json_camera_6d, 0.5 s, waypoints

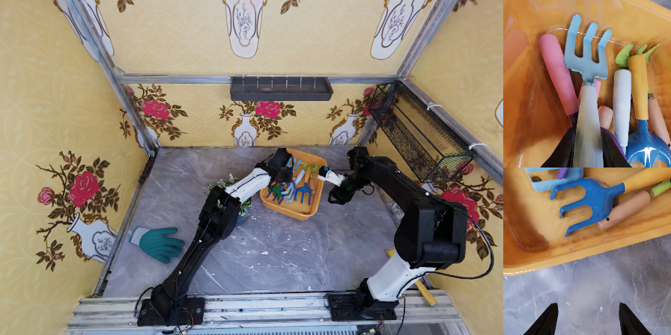R 333 114 802, -20 50 84, 63 -60 50, 56. L 163 38 936, 44 9 89, 89 3 -45, 23. Camera 796, 0 -64 -77
{"right": {"position": [0.333, 0.114, 0.802], "rotation": [-0.754, -0.627, 0.195, 0.627, -0.599, 0.499], "gripper": 0.056}, "left": {"position": [0.163, 0.038, 0.936], "rotation": [0.067, -0.995, 0.072, 0.894, 0.028, -0.448], "gripper": 0.023}}

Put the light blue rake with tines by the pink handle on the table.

{"right": {"position": [0.333, 0.114, 0.802], "rotation": [-0.755, -0.626, 0.196, 0.627, -0.600, 0.498], "gripper": 0.056}, "left": {"position": [0.141, 0.003, 0.851], "rotation": [0.067, -0.995, 0.068, 0.894, 0.030, -0.448], "gripper": 0.010}}
